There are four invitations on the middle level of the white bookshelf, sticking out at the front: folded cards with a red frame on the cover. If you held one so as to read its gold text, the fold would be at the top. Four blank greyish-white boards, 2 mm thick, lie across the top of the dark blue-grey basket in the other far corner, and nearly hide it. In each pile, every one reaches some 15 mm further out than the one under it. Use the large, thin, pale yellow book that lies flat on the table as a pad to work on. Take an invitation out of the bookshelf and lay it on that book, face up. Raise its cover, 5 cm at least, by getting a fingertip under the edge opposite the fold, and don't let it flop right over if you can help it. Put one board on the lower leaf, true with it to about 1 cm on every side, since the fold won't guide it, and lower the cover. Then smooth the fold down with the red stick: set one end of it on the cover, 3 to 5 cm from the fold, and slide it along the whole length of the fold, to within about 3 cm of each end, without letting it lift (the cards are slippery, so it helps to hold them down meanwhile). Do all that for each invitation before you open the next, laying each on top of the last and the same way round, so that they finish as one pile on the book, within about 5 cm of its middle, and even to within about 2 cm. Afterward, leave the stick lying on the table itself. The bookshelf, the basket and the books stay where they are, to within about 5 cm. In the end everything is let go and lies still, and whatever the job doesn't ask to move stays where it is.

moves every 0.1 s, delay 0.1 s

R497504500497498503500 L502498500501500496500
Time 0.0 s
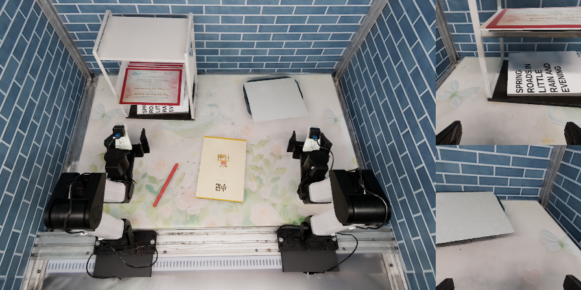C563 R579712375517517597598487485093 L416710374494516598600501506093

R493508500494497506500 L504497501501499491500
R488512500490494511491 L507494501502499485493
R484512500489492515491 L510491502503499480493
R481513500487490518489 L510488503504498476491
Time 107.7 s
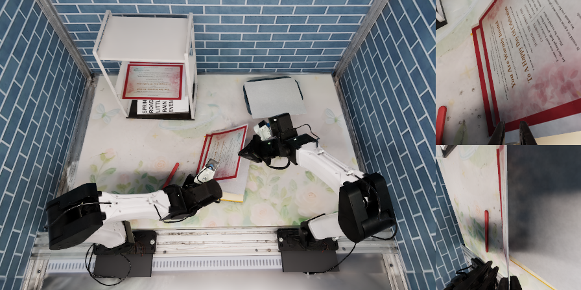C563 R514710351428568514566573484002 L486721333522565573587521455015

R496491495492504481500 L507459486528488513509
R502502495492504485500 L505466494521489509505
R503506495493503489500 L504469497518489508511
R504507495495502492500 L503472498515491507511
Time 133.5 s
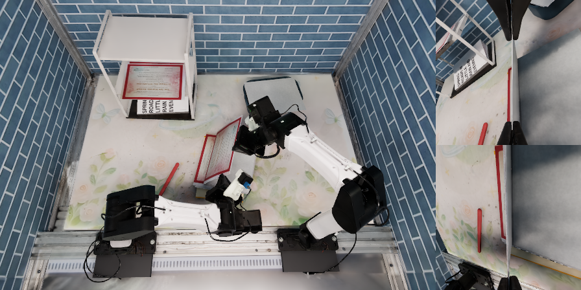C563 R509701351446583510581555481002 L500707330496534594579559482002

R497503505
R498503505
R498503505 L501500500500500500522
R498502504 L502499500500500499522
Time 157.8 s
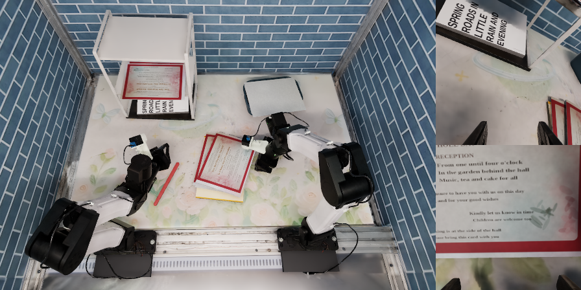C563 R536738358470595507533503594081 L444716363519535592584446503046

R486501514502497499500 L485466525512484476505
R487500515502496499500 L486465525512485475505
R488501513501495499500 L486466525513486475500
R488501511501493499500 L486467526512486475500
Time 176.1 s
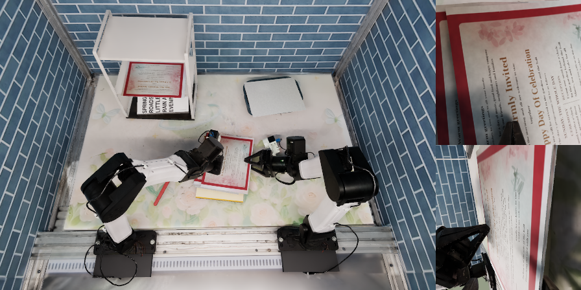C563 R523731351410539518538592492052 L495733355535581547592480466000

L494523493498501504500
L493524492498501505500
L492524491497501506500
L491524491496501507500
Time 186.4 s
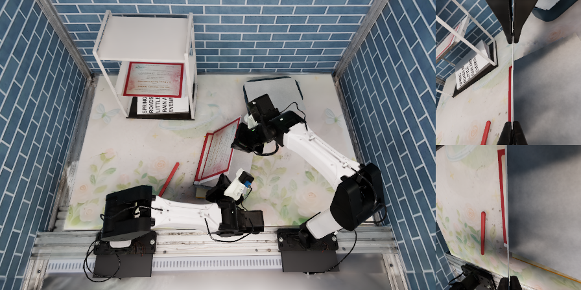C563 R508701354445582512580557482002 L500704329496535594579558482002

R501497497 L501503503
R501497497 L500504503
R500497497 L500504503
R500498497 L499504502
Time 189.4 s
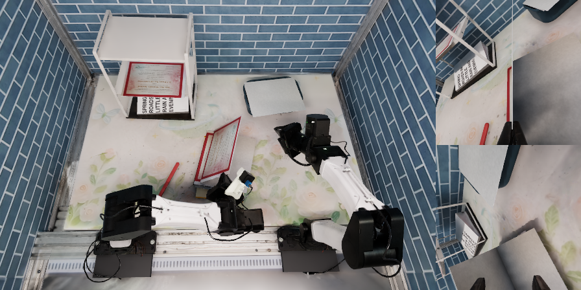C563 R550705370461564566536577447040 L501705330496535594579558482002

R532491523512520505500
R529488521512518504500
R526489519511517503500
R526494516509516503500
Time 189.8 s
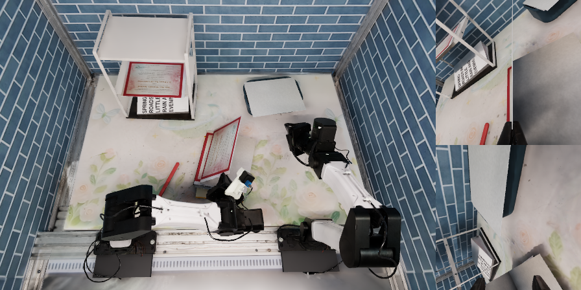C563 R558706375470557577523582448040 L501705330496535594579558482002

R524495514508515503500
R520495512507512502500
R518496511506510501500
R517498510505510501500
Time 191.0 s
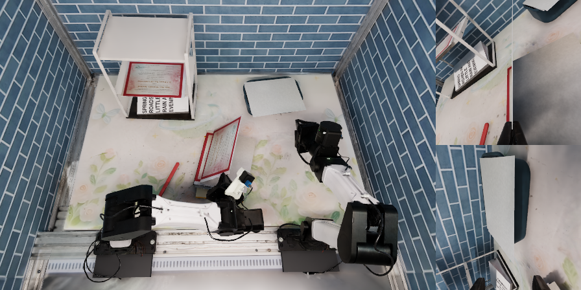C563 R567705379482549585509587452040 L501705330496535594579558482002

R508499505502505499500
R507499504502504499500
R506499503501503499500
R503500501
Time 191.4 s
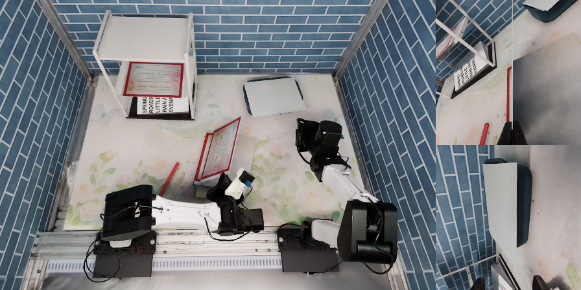C563 R569705380485548587508588453040 L501705330496535594579558482002

hold
hold
hold
hold
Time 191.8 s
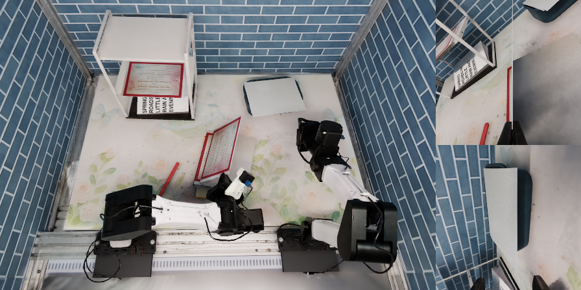C563 R569705380487548587507588453040 L501705330496535594579558482002

R496506505503499501500
R493512510506499501500
R490520518509499502500
R487519524514499502500
R483514531519498502500
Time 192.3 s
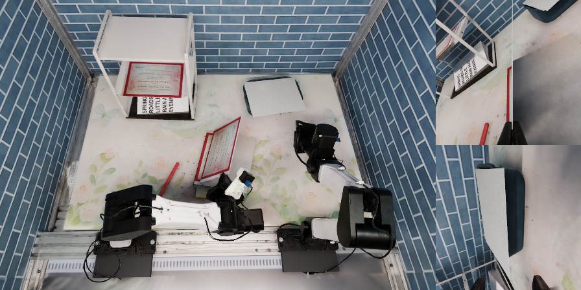C563 R568715383486547587506588454040 L501705330496535594579558482002

R483508535524499502500
R487493528522499502500
R488488529524500502500
R488484530524500502500
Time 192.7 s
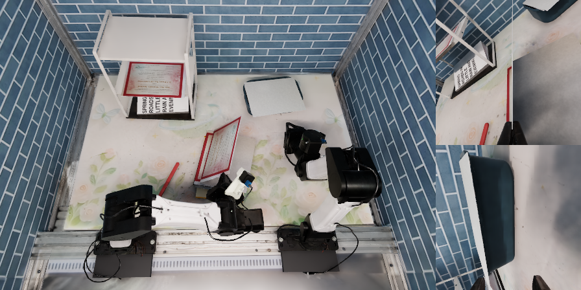C563 R564724390485536592504593465040 L501705330496535594579558482002

R487492528520499502500
R489490528518499502500
R491480528518499501500
R492480527515499501500
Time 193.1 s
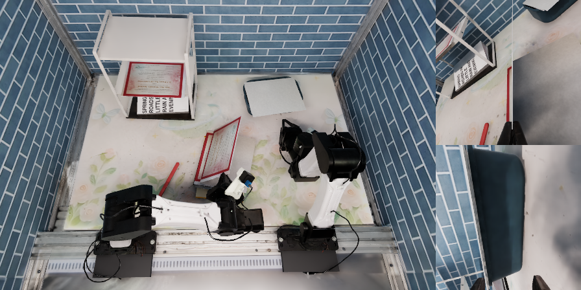C563 R562728396484526595503597475040 L501705330496535594579558482002

R492486521511499501500
R492491516508499501500
R493495513505499501500
R493496512504499500500
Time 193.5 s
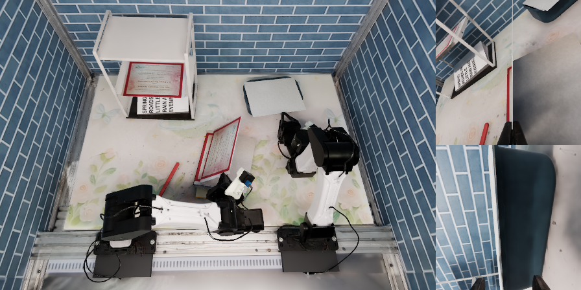C563 R561726402484516598502599485040 L501705330496535594579558482002

R493496513504499500500
R493497513504499500500
R493499511503499500500
R493499508
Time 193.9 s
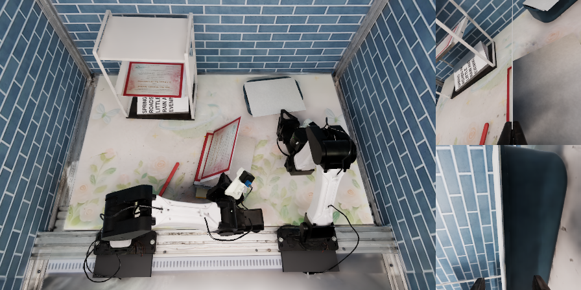C563 R561725405485513598502599487040 L501705330496535594579558482002

R494498505
R494498504
R494498504
R494498504
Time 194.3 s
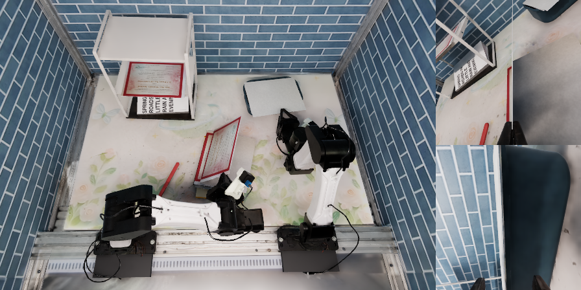C563 R560725406485512598502599488040 L501705330496535594579558482002

R495499503
R497500501
hold
hold
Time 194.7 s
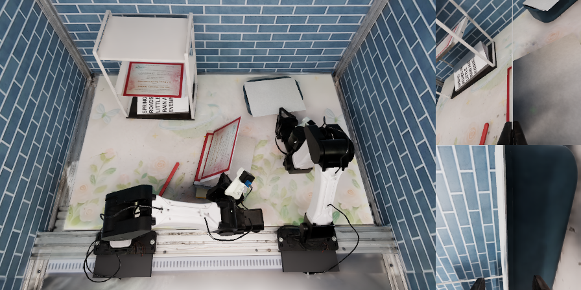C563 R559725407484511598502599489040 L501705330496535594579558482002

hold
hold
R500499500500499500460
R500500500500499500460
R500500500500499500483
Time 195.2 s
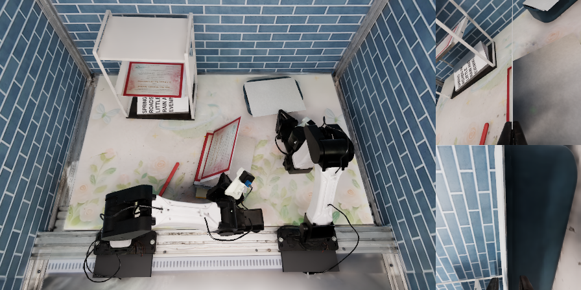C563 R559724407484511598502599490010 L501705330496535594579558482002

R500504499
R500504499
R500504499
R501504499
R500504499
R500504499
R500504499
R500498499
R499491499
R499483499
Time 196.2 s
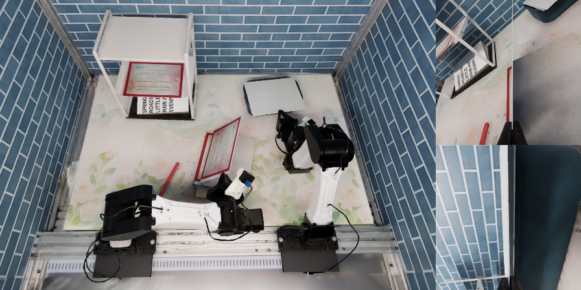C563 R559723407484510598502600490002 L501705330496535594579558482002

R499475499
R500473485500493499500
R501473471501487497500
R501478459501482496500
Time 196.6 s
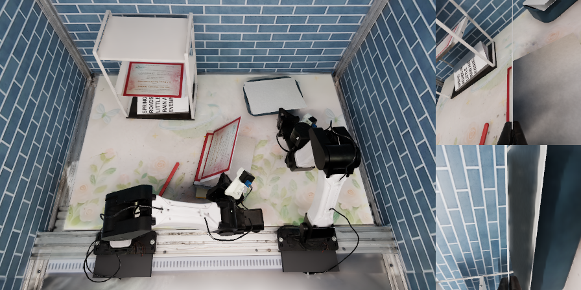C563 R559719405480513597502599487001 L501705330496535594579558482002

R500478456503480494500
R494478461505480494500
R490479460506479494500
R489480458507478493500
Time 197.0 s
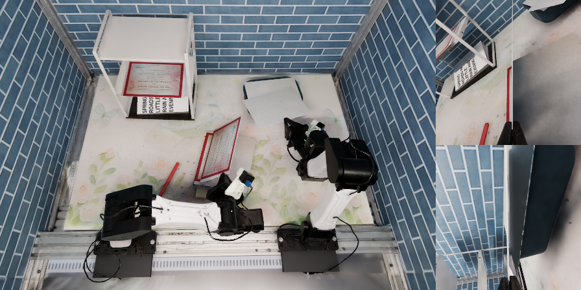C563 R561716390464518591508598484001 L501705330496535594579558482002

R491481459508479494500
R490483458508478493500
R487486456508477493500
R487488458508478494500
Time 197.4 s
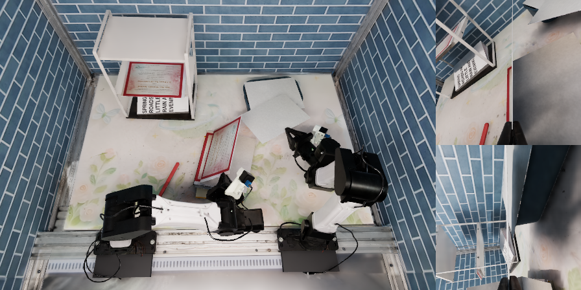C563 R560715379450518585513598486001 L501705330496535594579558482002

R484491457508477494500
R482495455508476495500
R482496459507479495500
R478499460507477496500
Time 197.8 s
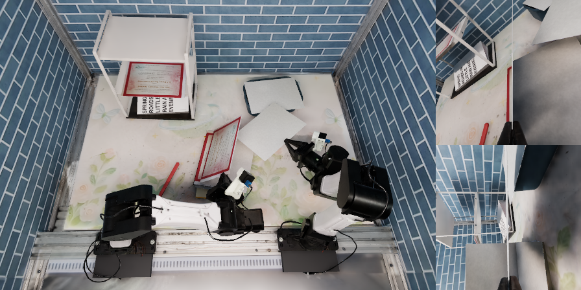C563 R557715366435518573518598491001 L501705330496535594579558482002

R475501461506475497500
R479502469505479498500
R474505471503478500500
R470506475502478500500
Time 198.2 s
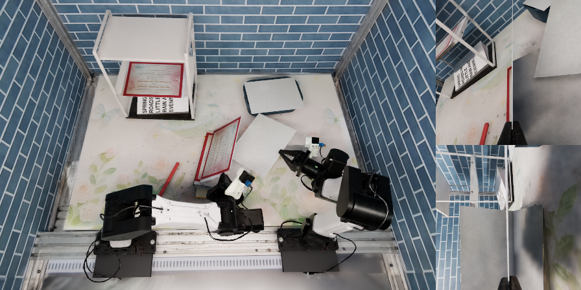C563 R551717356421519558520598496001 L501705330496535594579558482002

R475503482503481500500
R474502489502482500500
R476502495501485501500
R475502496500486501500
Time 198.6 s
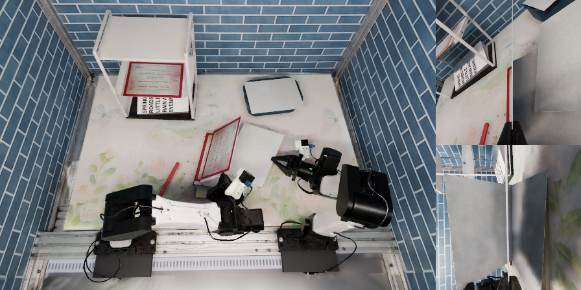C563 R544719351412519543520598496001 L501705330496535594579558482002

R478501497500488501500
R487497500502492501500
R489495502503493501500
R490495502502494501500
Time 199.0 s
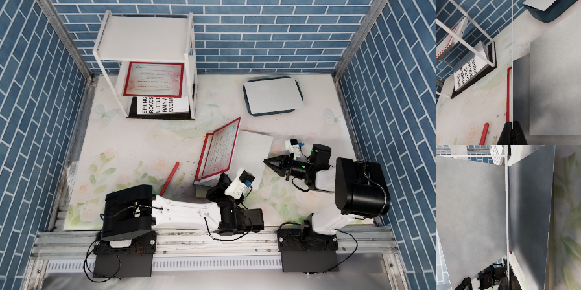C563 R538722350408520533519598493001 L501705330496535594579558482002

R488496502502493500500
R488496502502493500500
R489497503502494501500
R489498502501494501500
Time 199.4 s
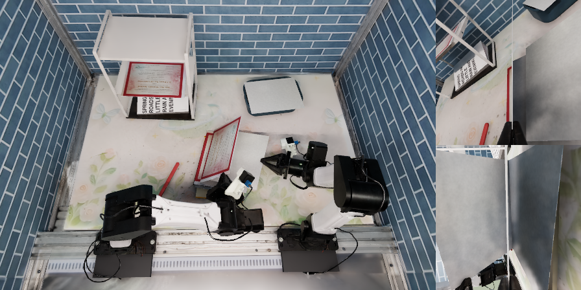C563 R534722350406521527519598492001 L501705330496535594579558482002

R491497502502495501500
R494494503503496501500
R497494503504497501500
R497494502504498501500
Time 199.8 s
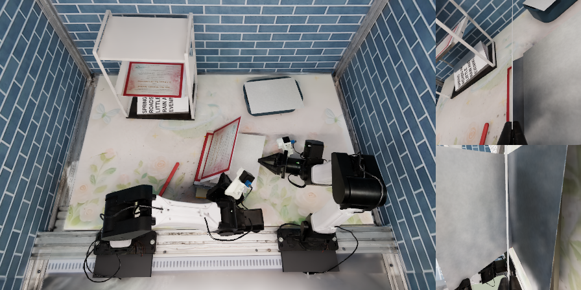C563 R533722350405521525519598491001 L501705330496535594579558482002

R497494501504498501500
R497494501504498501500
R498494501504498501500
R499495501503498500500
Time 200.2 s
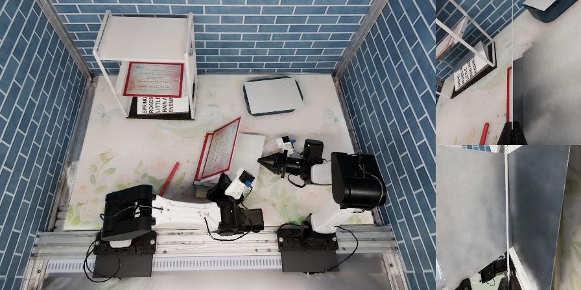C563 R533722350405521524519598492001 L501705330496535594579558482002

R499496502
R499497501
hold
hold
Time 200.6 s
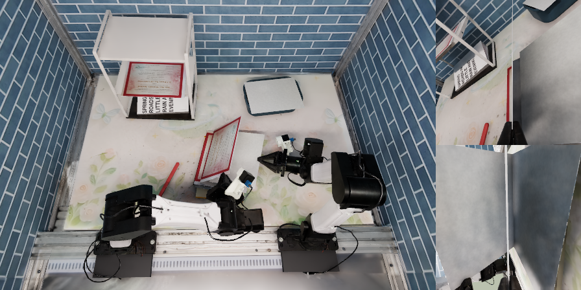C563 R532721351405520523519598494001 L501705330496535594579558482002

hold
hold
hold
hold
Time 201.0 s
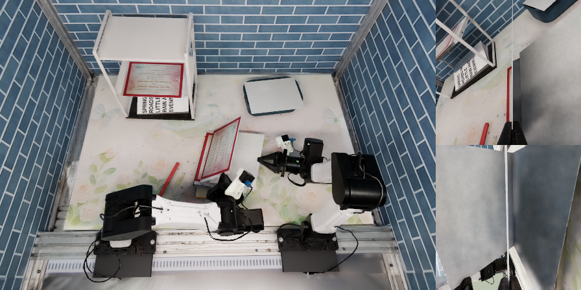C563 R532721351405520523519598494001 L501705330496535594579558482002

hold
hold
R495504503
R490507505500499500500
R487510507
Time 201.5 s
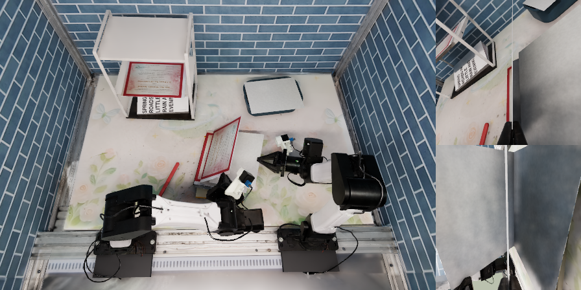C563 R531721351404520522519598496001 L501705330496535594579558482002

R487514509
R488512510
R489510510499503499500
R494507509499504499500
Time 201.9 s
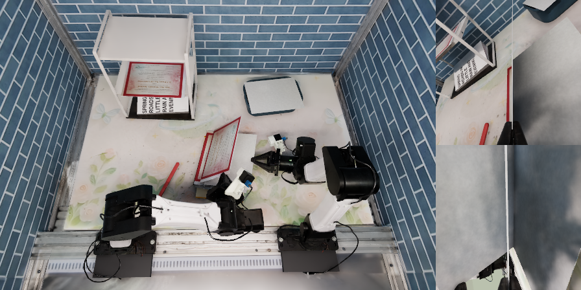C563 R526723352404519518518598496001 L501705330496535594579558482002

R499507507499504499500
R502506507498505499514
R502507505498504499511
R502508504498504499508
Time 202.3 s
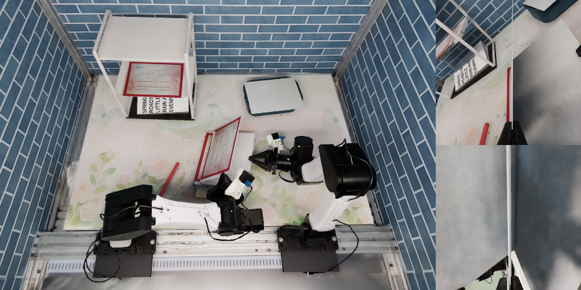C563 R525723353403518519518598498013 L501705330496535594579558482002

R502509503497504498500
R502508502497503498500
R502505501498502499500
R502506499497501498500
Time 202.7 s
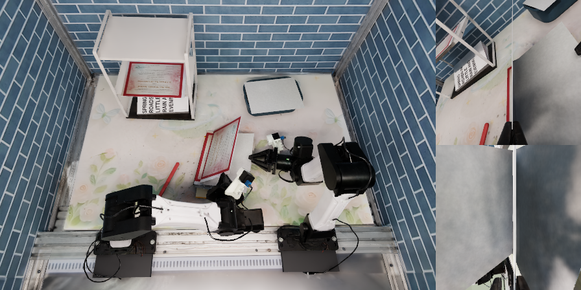C563 R525724354404519521519598496012 L501705330496535594579558482002

R501507498497501498500
R501508497496501497500
R501508497497500496500
R501509495497500495500
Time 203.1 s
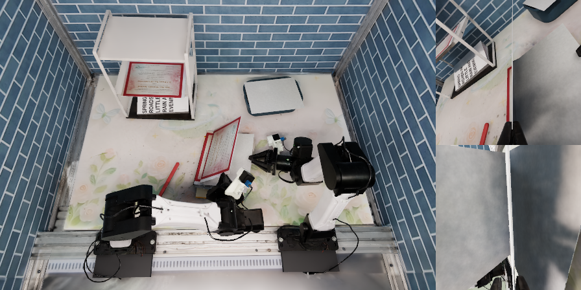C563 R525726353405522522521597492012 L501705330496535594579558482002

R501507495498499495500
R500504497499499495500
R500502498500499495500
R500501500501498492500
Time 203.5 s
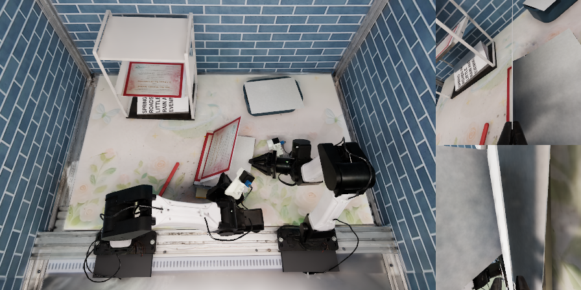C563 R526730352406528521525596486012 L501705330496535594579558482002

R500500501502498490500
R500500503502498487505
R501502502501498485505
R501504502499498485505
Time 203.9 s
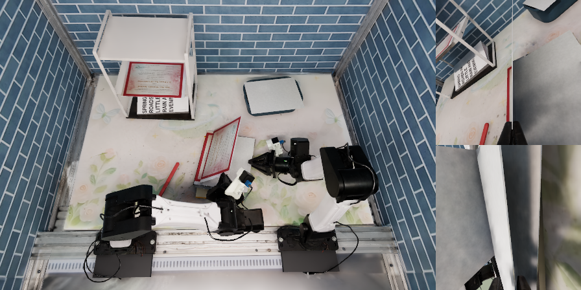C563 R526731352409536521534593486015 L501705330496535594579558482002

R502505501499498485500
R501502501500498488500
R500499501501498491500
R499495503502498494500
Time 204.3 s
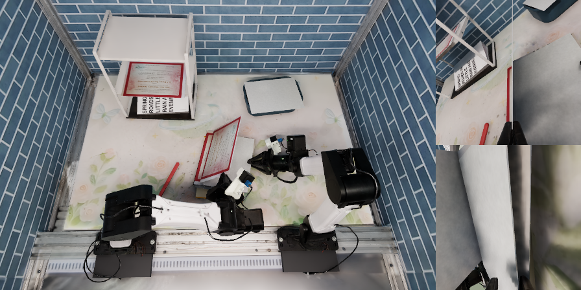C563 R526733353415549519546587484018 L501705330496535594579558482002

R498493504503498495500
R498492504503498497500
R499492503504498498500
R504493501503498499500
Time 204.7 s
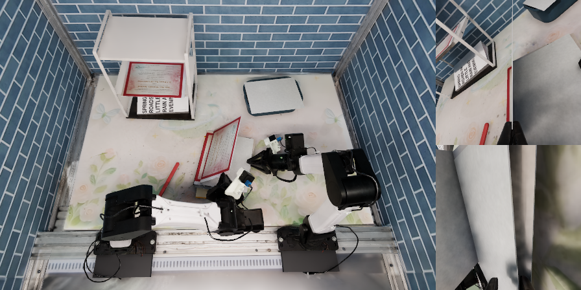C563 R525733353416551518549586485018 L501705330496535594579558482002

R509492500503498499500
R514491499503498499500
R518490498
R519478497502498498506
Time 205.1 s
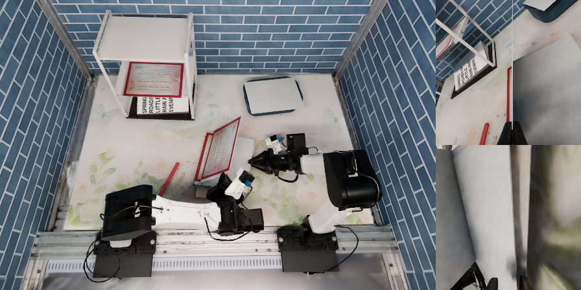C563 R528733353417552518551585486018 L501705330496535594579558482002

R517465495501497497506
R508443496501496492510
R502432495499496487508
R491430492495497483510
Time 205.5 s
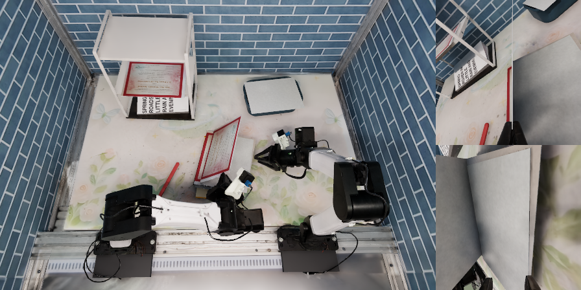C563 R532719355421557521556582489031 L501705330496535594579558482002

R483435485490498480506
R471449482486500478506
R466459483485503478500
R468470485487505480500
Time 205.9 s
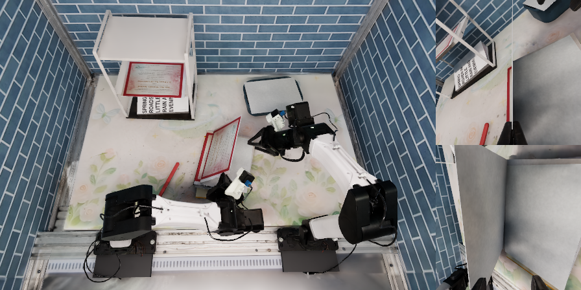C563 R520697355431570516570571493040 L501705330496535594579558482002

R474480490488507481500
R491493493490507486500
R503499494492506490500
R510501494494505494500
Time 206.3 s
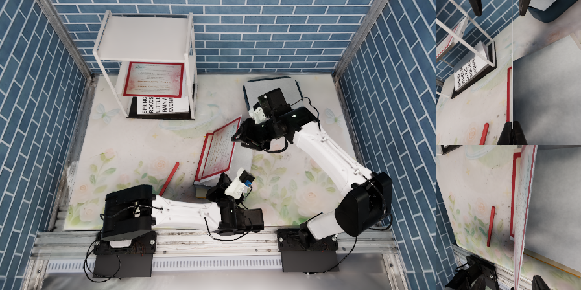C563 R511693353441580512579560487040 L501705330496535594579558482002

R508498495497504496500
R505496498498502498500
R505495499
R503494499
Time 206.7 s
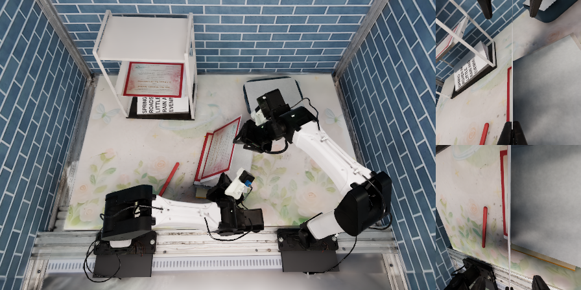C563 R513693352444582511580557483040 L501705330496535594579558482002

R502496499
R501498499
hold
R501498501
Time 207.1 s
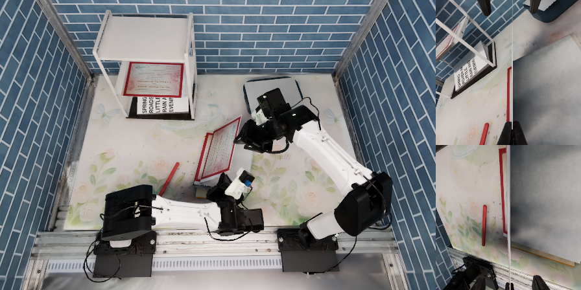C563 R513693351444582510581557483040 L501705330496535594579558482002

R500498501
R500498501
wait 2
R495506502501500501495
R490513503501500500495
R485521504501500500490
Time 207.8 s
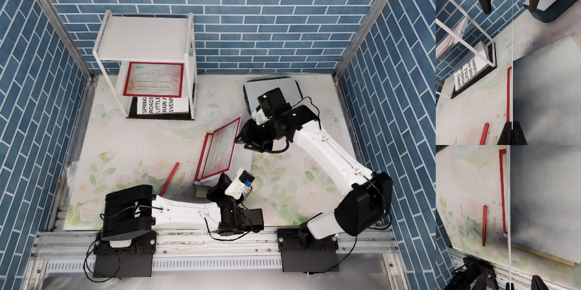C563 R513692352444582511580557483037 L501705330496535594579558482002

R483529503500500500493
R486527500498500499468
R491519501499500499472
R495511501500500500491
